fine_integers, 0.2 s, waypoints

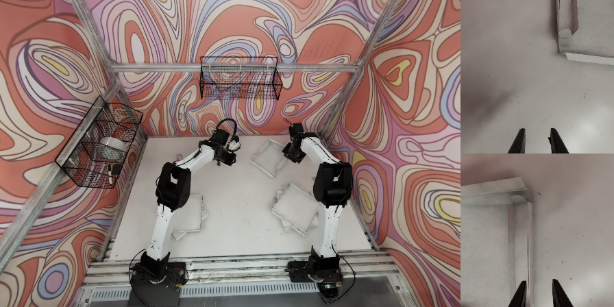R 510 -298 85, 34 -9 -94, -63 -76 -15, 24. L 502 13 79, 35 -45 -82, -62 -77 16, 24. Camera -118 37 871, 64 -1 -77, -1 -100 1
51005,-29767,8522,-28647,10763,-5499,2407,50207,1272,7927,25750,-8490,7125,2382

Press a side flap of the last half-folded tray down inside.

51006,-29949,8127,-28727,10809,-5552,2398,50181,1185,8240,25585,-8512,7176,2372
